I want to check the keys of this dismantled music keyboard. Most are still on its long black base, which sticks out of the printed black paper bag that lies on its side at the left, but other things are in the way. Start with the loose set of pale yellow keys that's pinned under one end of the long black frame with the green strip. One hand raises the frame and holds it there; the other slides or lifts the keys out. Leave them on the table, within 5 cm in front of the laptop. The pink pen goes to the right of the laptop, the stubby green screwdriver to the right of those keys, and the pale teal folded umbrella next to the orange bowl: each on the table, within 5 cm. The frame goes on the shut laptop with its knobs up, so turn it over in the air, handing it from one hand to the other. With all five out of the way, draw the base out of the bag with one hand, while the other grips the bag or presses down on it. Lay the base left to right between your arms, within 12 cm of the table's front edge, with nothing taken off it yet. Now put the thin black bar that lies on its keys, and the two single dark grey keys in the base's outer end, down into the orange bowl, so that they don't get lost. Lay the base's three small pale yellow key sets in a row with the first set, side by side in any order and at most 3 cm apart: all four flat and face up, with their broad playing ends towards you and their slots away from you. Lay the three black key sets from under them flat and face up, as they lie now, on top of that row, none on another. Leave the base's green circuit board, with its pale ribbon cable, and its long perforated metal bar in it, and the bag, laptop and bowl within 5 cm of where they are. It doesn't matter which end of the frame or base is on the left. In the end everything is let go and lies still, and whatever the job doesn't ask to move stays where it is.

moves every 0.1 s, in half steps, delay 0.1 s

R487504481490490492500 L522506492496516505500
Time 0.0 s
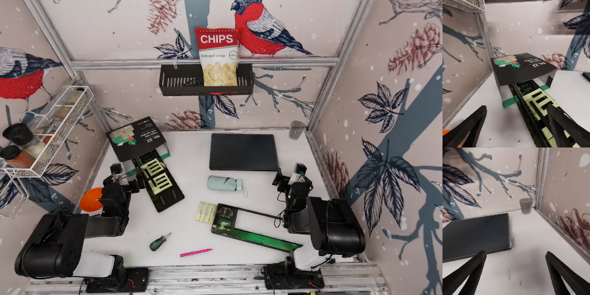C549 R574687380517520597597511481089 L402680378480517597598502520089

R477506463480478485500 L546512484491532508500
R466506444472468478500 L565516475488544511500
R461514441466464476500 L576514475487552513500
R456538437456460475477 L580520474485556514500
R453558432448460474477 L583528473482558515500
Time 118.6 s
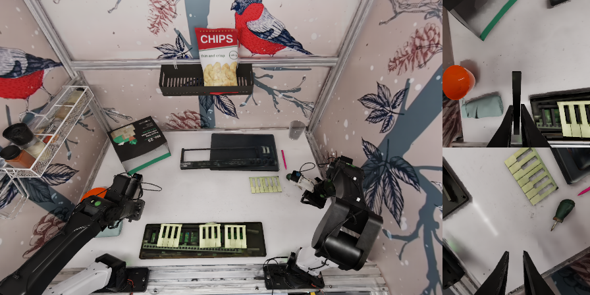C549 R582690349472594518556501583020 L414684342486587548598520492010

L435480542523476495500
L437482536523478495500
L436480540523478495500
L433480543525476496500
L438478540524478497500
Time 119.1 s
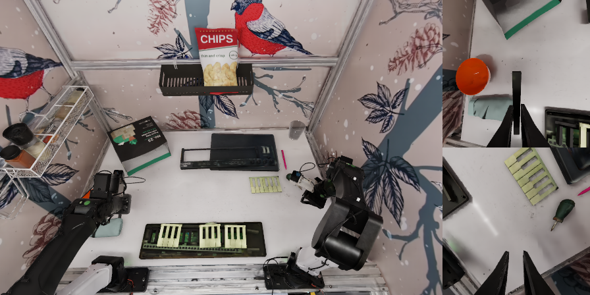C549 R582690349472594518556501583020 L400684347478583551597517515010

L435480544524478497500
L430480544524476497500
L433478543524476497500
L430478544523476499500
L425476547526474498500
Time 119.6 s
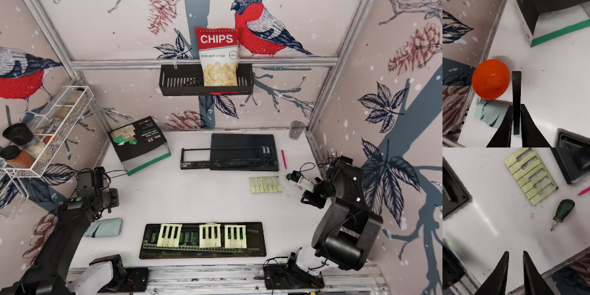C549 R582690349472594518556501583020 L388685351471581551594513532010

L430474544525474500500
L425472547528472499500
L427468547531472502500
L425468547529470501500
L447460544528480505500
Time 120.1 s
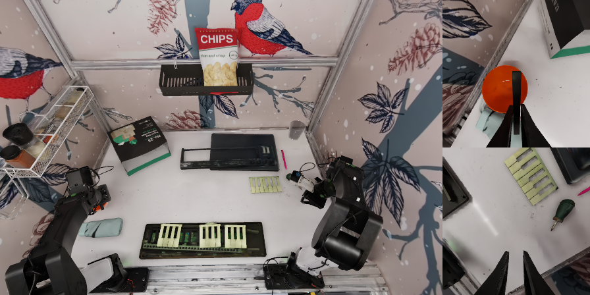C549 R582690349472594518556501583020 L375689354464580549586508551010

L453460541526484504500
L453460539525484506500
L450464536523482506500
L455466533522484505500
L458460532521486507500
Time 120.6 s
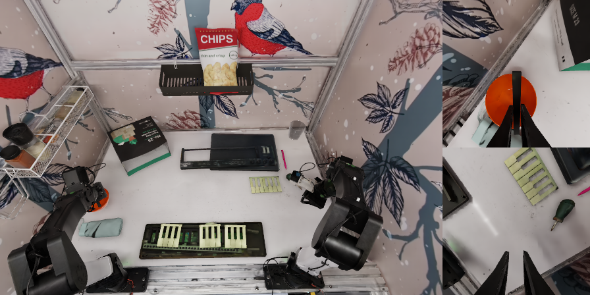C549 R582690349472594518556501583020 L369691357461578549581504559010

L460458531520488509500
L463460530520490509500
L461462527518488508500
L460464525518488508500
L466462525516490508500
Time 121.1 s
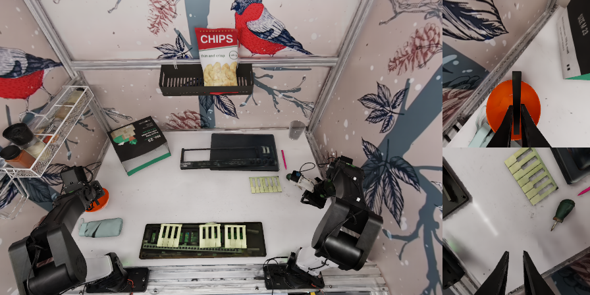C549 R582690349472594518556501583020 L366692359459577549577501563010

L472458522516494509500
L476456521516496509500
L477458520513496511500
L477458520513496511500
L477460518514496509500
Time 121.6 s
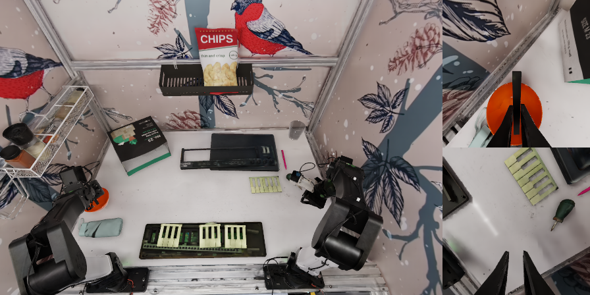C549 R582690349472594518556501583020 L365691360458576549576500564010

L480464516512496508500
L488476511508498507500
L496486505
L499492502
L502494501
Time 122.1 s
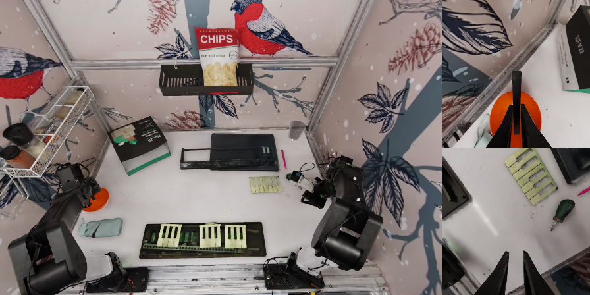C549 R582690349472594518556501583020 L362687362454572552575500566010

L503496499
hold
hold
hold
L503504499
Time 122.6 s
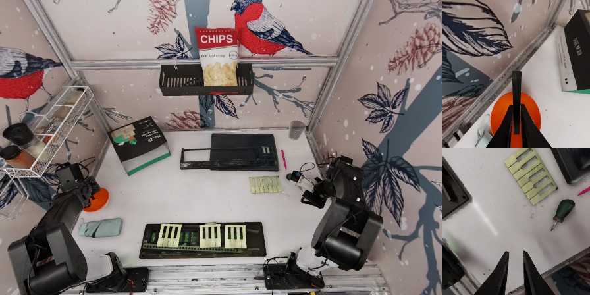C549 R582690349472594518556501583020 L362686362454571553575500566009

L503504499
L501504498
L501504498
hold
L503504499
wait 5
L501524498
L501544498
L500558500
L499558502
L497546508
L495524509
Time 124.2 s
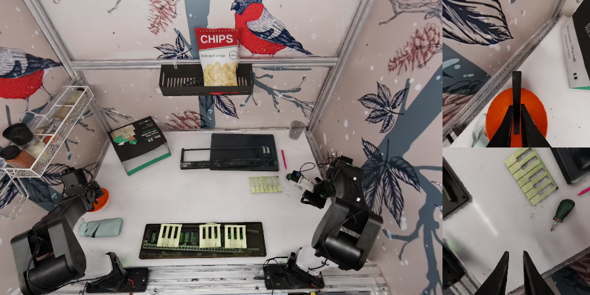C549 R582690349472594518556501583020 L362695360455573551575500566009

L495520509
L496520505
L499526504
L502530501
L501528503
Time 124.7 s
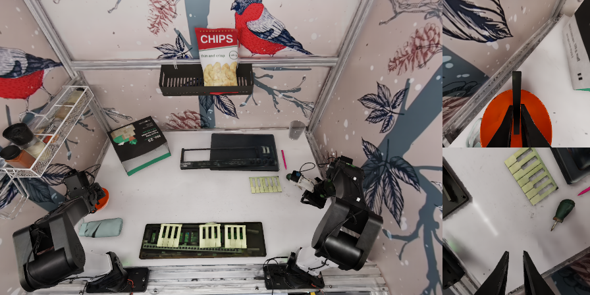C549 R582690349472594518556501583020 L362698361454571553575500566009

L499528502
L499524502
L500518500
L500512500
L500512500499500497515
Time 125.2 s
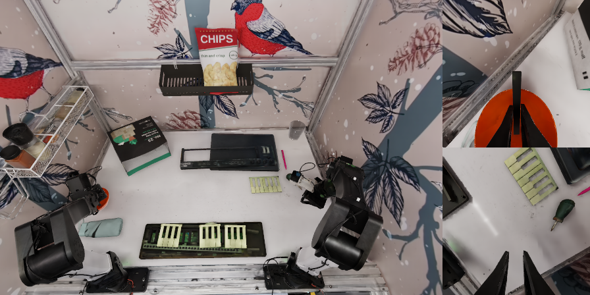C549 R582690349472594518556501583020 L362700362454571553575500566012

L501512498499500497515
L503512499499500497510
L503512499
L503508499
L503506499
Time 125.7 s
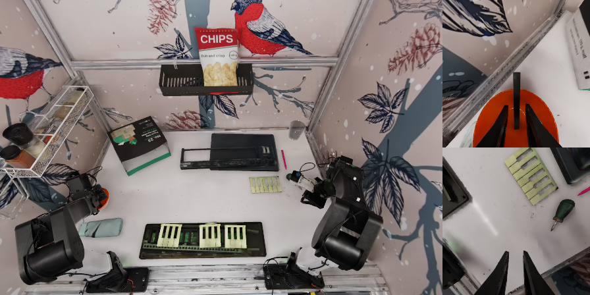C549 R582690349472594518556501583020 L362701361454572553575500566024

hold
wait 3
L500472500
L500446500
L518420496497508501500
L535398495499516504500
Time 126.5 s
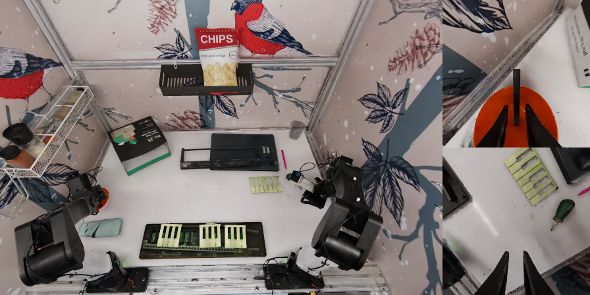C549 R582690349472594518556501583020 L363695361455571554576499565024

L563422483494524504507
L583456471486532504507
L592482465480534502500
L592496459480534504500
L592504457480534504500
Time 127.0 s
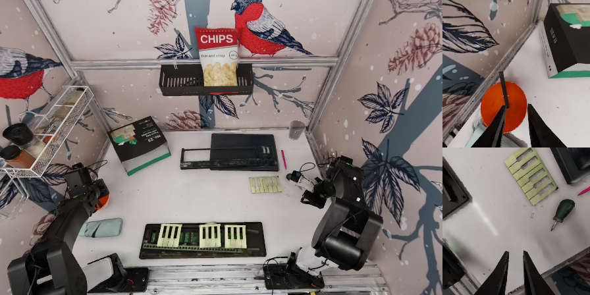C549 R582690349472594518556501583020 L378684359464571561587502549030

L591508455479534506500
L559508463482524504500
L554510463483522507500
L561510461485524508500
L579508459485530508500
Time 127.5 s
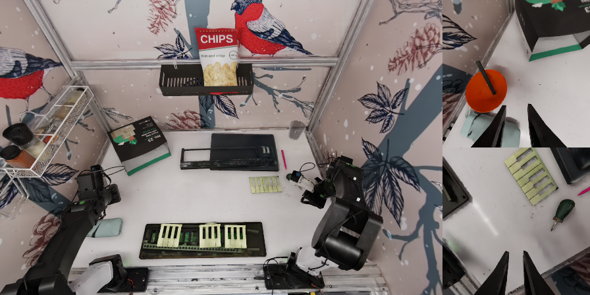C549 R582690349472594518556501583020 L392685355474574562594506533030

L553504467487520506500
L547504465487518508500
L554506463486518510500
L572502461487526508500
L547500467491516508500
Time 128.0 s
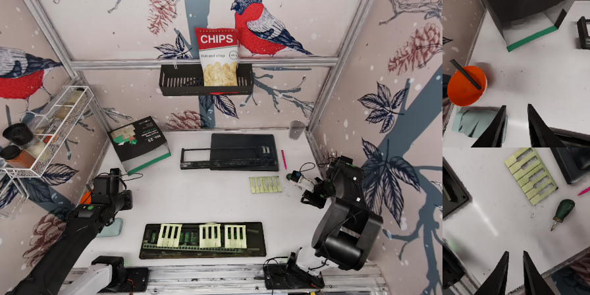C549 R582690349472594518556501583020 L410686350486578562599510509030

L540498467491512508500
L549496468491514508500
L568494466491524509500
L542488476494514506500
L539484479496512507500
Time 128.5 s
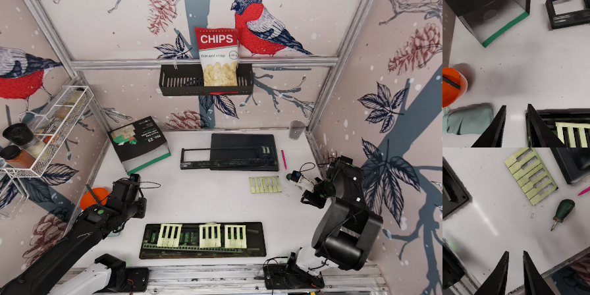C549 R582690349472594518556501583020 L423688345494581558599513492030

L547484478496514507500
L570484473495522509500
L544484481496514507500
L539484484497512508500
L544484481497514508500
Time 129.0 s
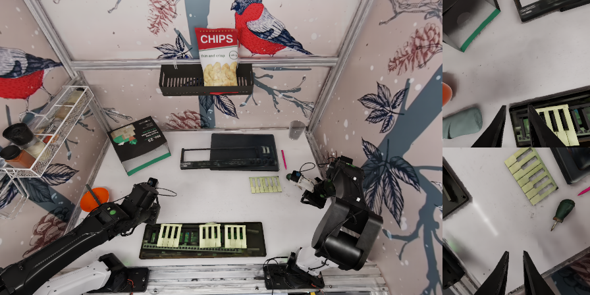C549 R582690349472594518556501583020 L434688341500583556597514479030

L567484476496524507500
L546484484498514506500
L545484485498514506500
L552484484496518507500
L570484479496524507500
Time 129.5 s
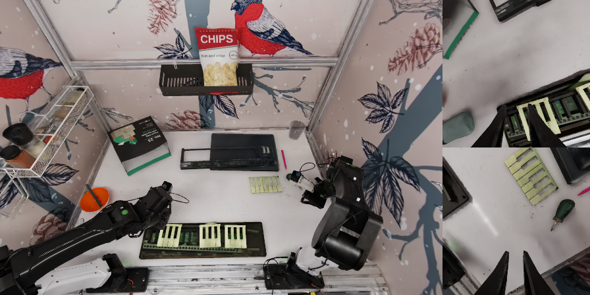C549 R582690349472594518556501583020 L450688336507586551590516460030

L549482485498516506500
L548484482496518505500
L555484480496520505500
L573486476494526506500
L553488480494520504500
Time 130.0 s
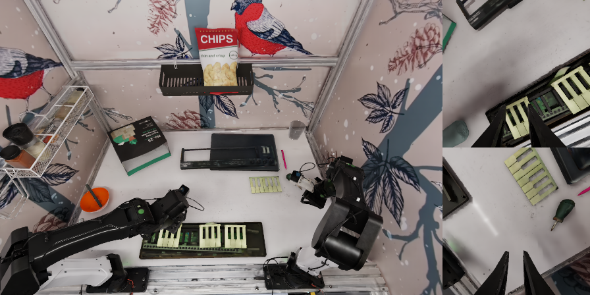C549 R582690349472594518556501583020 L462687333512587547584517448030

L553488482494522504500
L560488478494524504500
L578486475494532506500
L558488477494526504500
L553488480494526504500
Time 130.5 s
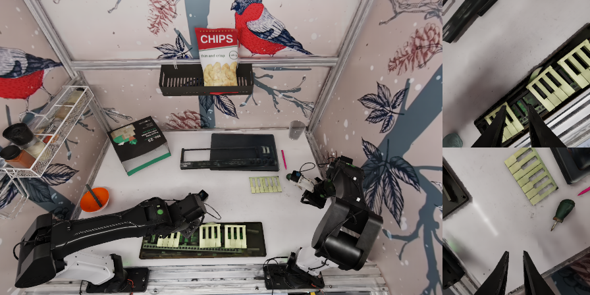C549 R582690349472594518556501583020 L476688329517590541574515435030

L560488478494528506500
L581488472494534506500
L558490477494526506500
L553490475494526506500
L557488475494530506500
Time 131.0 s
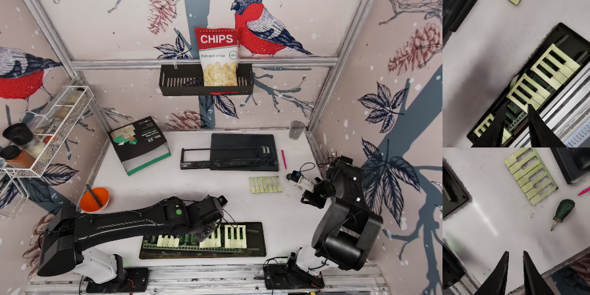C549 R582690349472594518556501583020 L488688325522591534564513424030

L575488470493534508500
L553492475495528509500
L551494475493528508500
L551494473492530510500
L571494469492536510500
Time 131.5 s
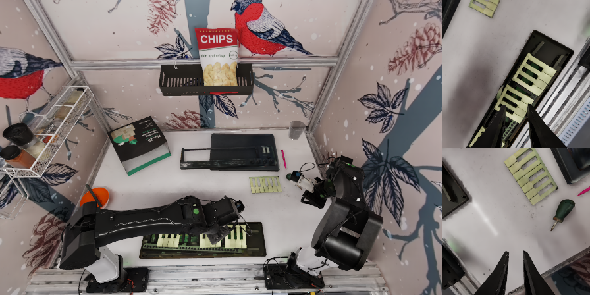C549 R582690349472594518556501583020 L505687321526593526549510413030

L551494473493530508500
L546502471492530510500
L548508470492532510500
L563510468492536510500
L565528465491540509500
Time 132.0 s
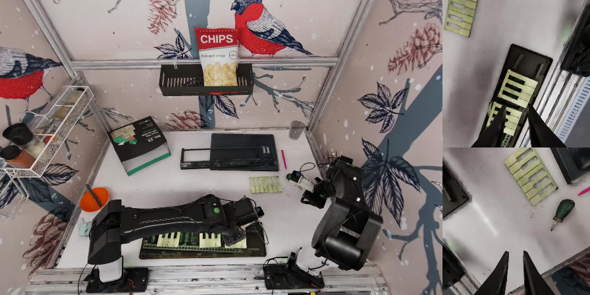C549 R582690349472594518556501583020 L519689317528595517532507406030

L556538466490542511500
L548542470490540511500
L529526476493530508500
L520524479494526506500
L515520480494524504500
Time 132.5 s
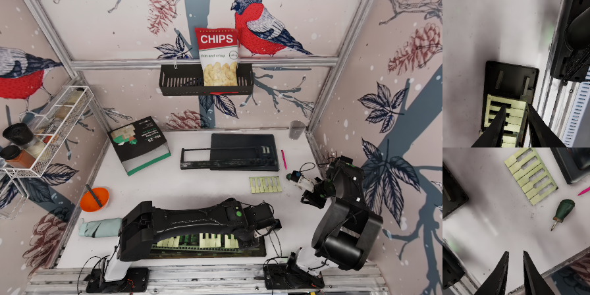C549 R582690349472594518556501583020 L527697314526596508516504401030

L520524484496522505500
L520524484496520505500
L518520485497518503500
L515512486497516501500
L515508488497516501500
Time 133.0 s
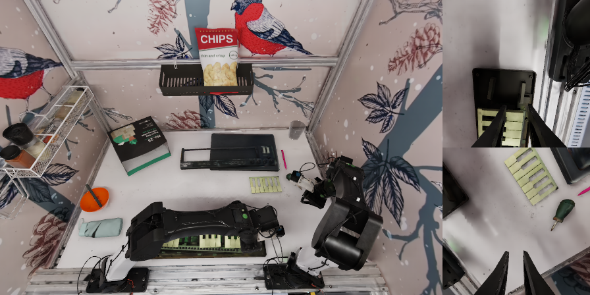C549 R582690349472594518556501583020 L530703312525597503507502400030

L516506489497514501500
L516508489497514501500
L513510487497514501500
L508506488497512503500
L506502489497508501500
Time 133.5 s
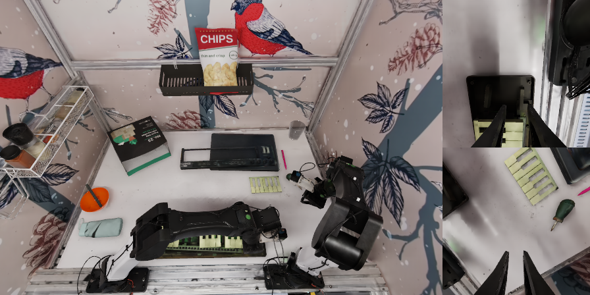C549 R582690349472594518556501583020 L532705312525597501502501400030

L505496491497506501500
L501496492499506502500
L501496492499506502500
L501496492499506502500
L499498491
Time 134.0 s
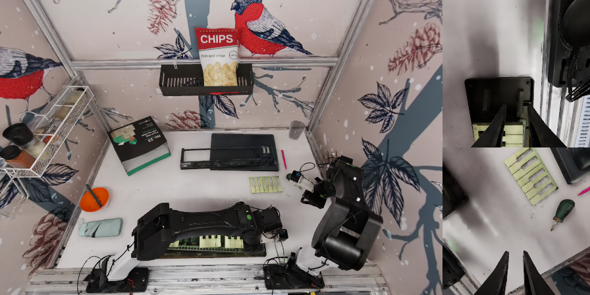C549 R582690349472594518556501583020 L533705311526597501501501400030

L496500494
L493504496
L494504498
hold
hold
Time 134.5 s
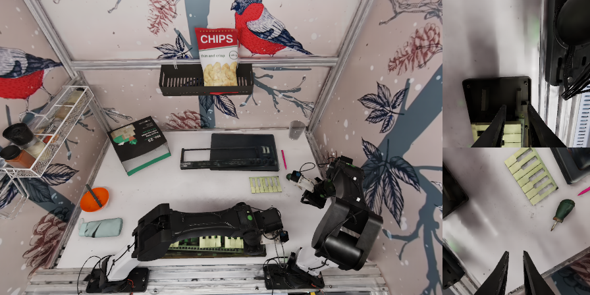C549 R582690349472594518556501583020 L533705310524597500499500400030

hold
hold
L503514499500498500495
L505524497500498500495
L505526497
L503530497
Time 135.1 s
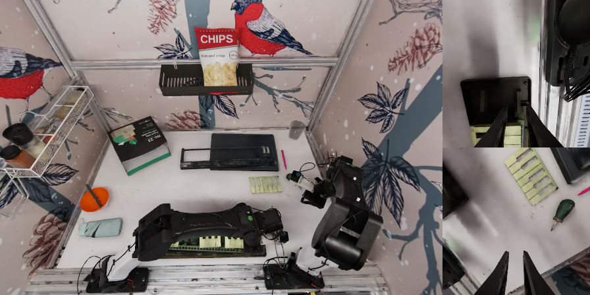C549 R582690349472594518556501583020 L533707310524597500498500400026

L501530498
L498532499
L497532501
L497532501
L499530502
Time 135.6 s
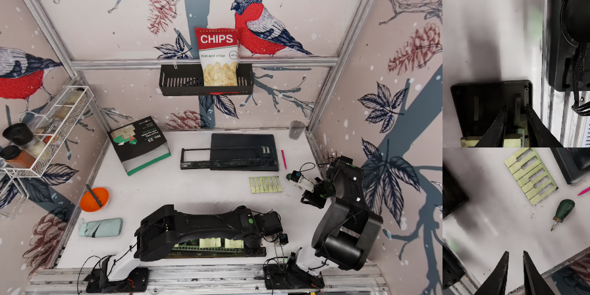C549 R582690349472594518556501583020 L533710310524597500498500400026

L499526502
L497520501
L497516501
L496514501
L496512501
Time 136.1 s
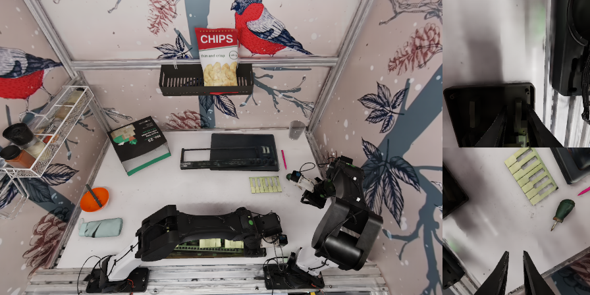C549 R582690349472594518556501583020 L534712310525597500498500400026

L496512501
L496512501
L496510501
L497506501
hold
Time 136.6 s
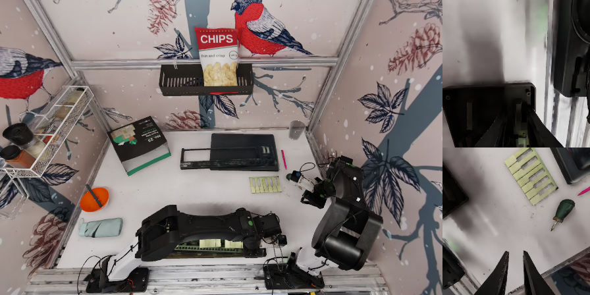C549 R582690349472594518556501583020 L533713310524597500499500400026

hold
hold
hold
hold
L497502501500498500481
L497502501500498500481
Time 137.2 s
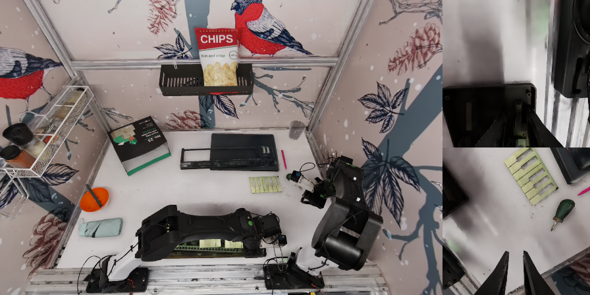C549 R582690349472594518556501583020 L533714310524597500500500400015

L497500501500500500492
L497496501
L497494501
L497494501
L497494501
L497494501
L497494501
L497494501
L498494499
L498494499
L498496499
L497496501
L497496501
L498496499
L500496500
L500494500
L500494500
L500494500
L502496501
L502496501
L502496501
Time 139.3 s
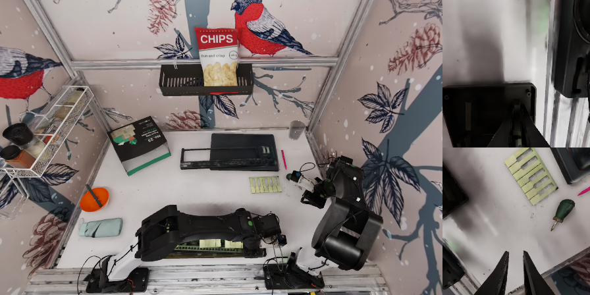C549 R582690349472594518556501583020 L533714310524597499500500400008

L502494501
L502496501
L502496501
L502496501
L502496501
L502496501
L502496501
hold
L513496500
L525496502
L527498503
L518512502
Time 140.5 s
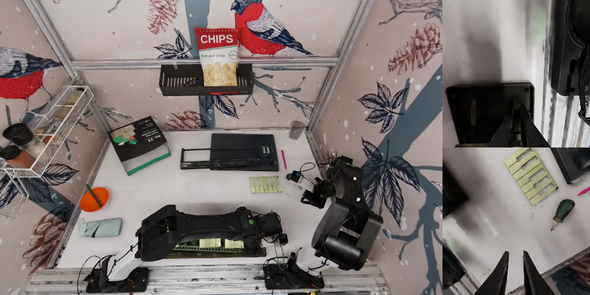C549 R582690349472594518556501583020 L536708310527596500500500400008

L509512497498500506500
L512496496499500508500
L511468499500496506500
L500452500501494504500
L458442507503478505500
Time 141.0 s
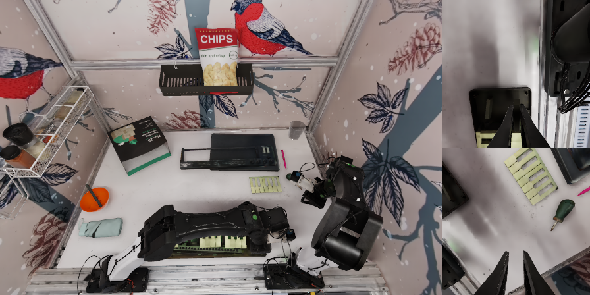C549 R582690349472594518556501583020 L539700311528596501500501400008

L425428515505464504500
L410426523508456501500
L417430527511456493500
L422454531511456493500
L449488527506466496500
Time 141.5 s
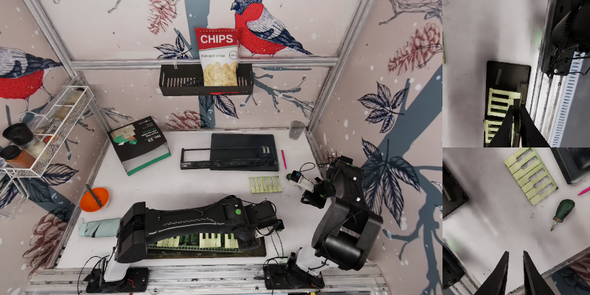C549 R582690349472594518556501583020 L522686312526596510519505402008

L453502535506468496500
L448508535509466492500
L429506537509464492500
L449494533510468489500
L454490537511468487500
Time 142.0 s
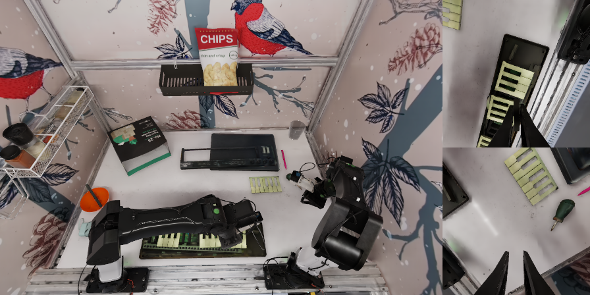C549 R582690349472594518556501583020 L507686316523596517536508407008

L449496538511468487500
L432506539511464491500
L448504535509470491500
L450500536510468489500
L443502538512468489500
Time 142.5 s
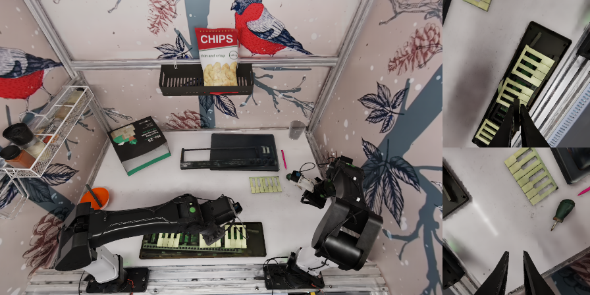C549 R582690349472594518556501583020 L493685321523594527552511415008

L428506539511464491500
L444502534511470493500
L446502535511470491500
L440504535511468491500
L422508537511464493500
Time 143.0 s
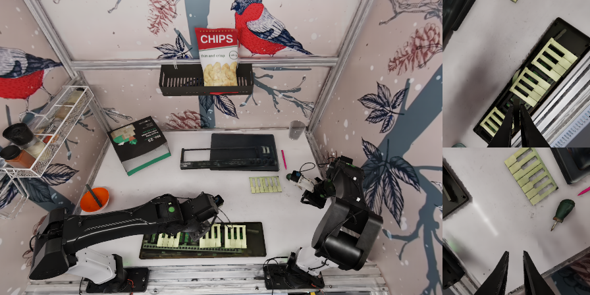C549 R582690349472594518556501583020 L480685325521592534565513425008

L442504535511470493500
L442504533511470493500
L438508534510468495500
L422508537510464495500
L439504532510470495500
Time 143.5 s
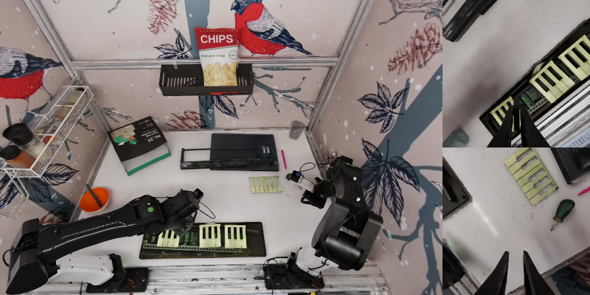C549 R582690349472594518556501583020 L465685331517589542578514439009

L437506532510472495500
L431510530509472497500
L417510533509466497500
L437506530509474497500
L437506530509474497500
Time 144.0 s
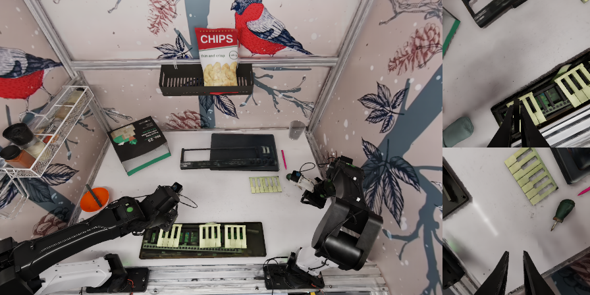C549 R582690349472594518556501583020 L451684335511587549588513455009

L431510530509474499500
L419510534509470499500
L440508528509478499500
L442506529509480497500
L437508530509478497500
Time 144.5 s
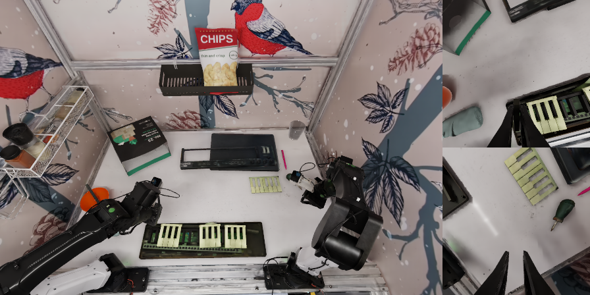C549 R582690349472594518556501583020 L434684340502584554596513475009

L423508533509474497500
L446506528508482496500
L448506529508484496500
L445506532508482494500
L429506537510476495500
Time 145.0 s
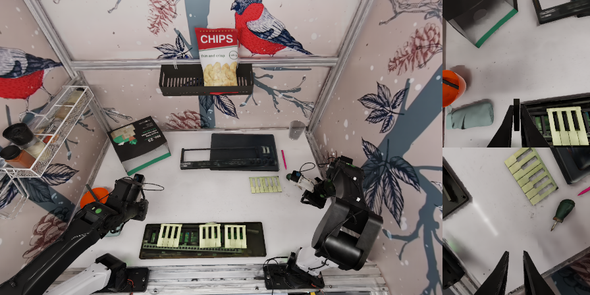C549 R582690349472594518556501583020 L420684343494583556599513492009

L447506531510484495500
L449504533510486495500
L444504536513484494500
L427502541513478494500
L446504537512486496500
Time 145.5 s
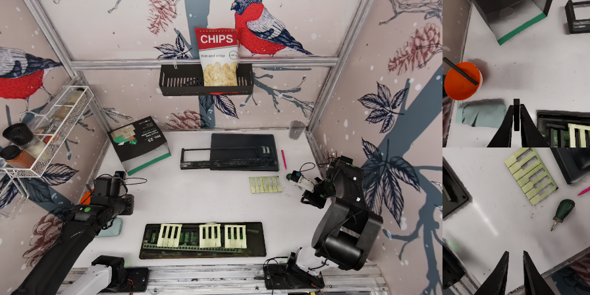C549 R582690349472594518556501583020 L405684347486580558599510511009

L447504539512486496500
L440504541512484496500
L422504544512478496500
L441502539511484497500
L441498544516484497500
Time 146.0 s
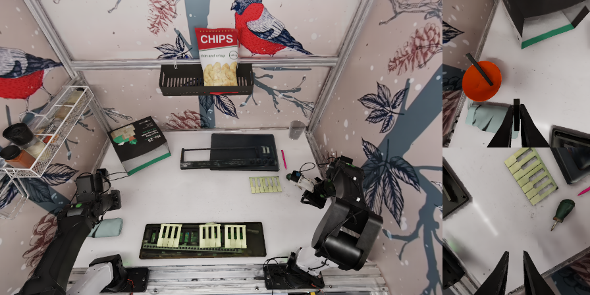C549 R582690349472594518556501583020 L390687350478580555596507527008

L434490547520482498500
L418490551520476498500
L432490547517480499500
L441484550519484500500
L446482547519486500500
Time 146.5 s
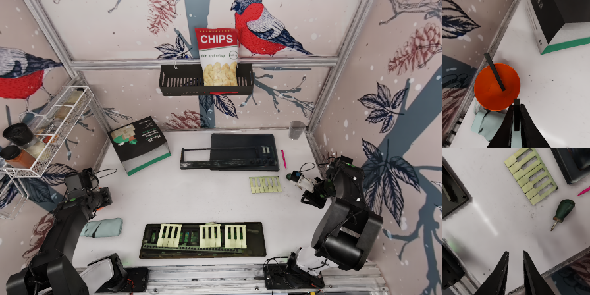C549 R582690349472594518556501583020 L379689354472579554592505540008

L446486543519486500500
L453488539516486501500
L460488537516488501500
L465488535516490501500
L466488531515490501500
